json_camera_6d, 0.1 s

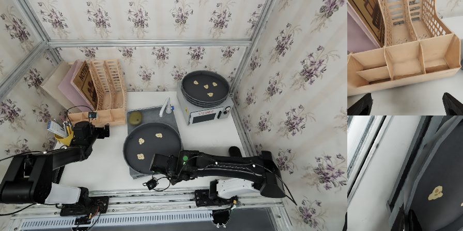R -24 243 714, -24 31 92, -53 -84 14, 5. L -414 53 888, -8 -42 90, 99 6 11, 88. Camera 844, 2 -62 -78
{"right": {"position": [-0.024, 0.243, 0.714], "rotation": [-0.814, 0.454, -0.362, -0.529, -0.837, 0.141], "gripper": 0.005}, "left": {"position": [-0.414, 0.053, 0.888], "rotation": [0.099, -0.906, -0.412, 0.992, 0.057, 0.113], "gripper": 0.088}}

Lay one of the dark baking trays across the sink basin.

{"right": {"position": [-0.021, 0.254, 0.725], "rotation": [-0.803, 0.461, -0.378, -0.548, -0.821, 0.161], "gripper": 0.000}, "left": {"position": [-0.414, 0.053, 0.888], "rotation": [0.099, -0.905, -0.413, 0.992, 0.057, 0.113], "gripper": 0.088}}
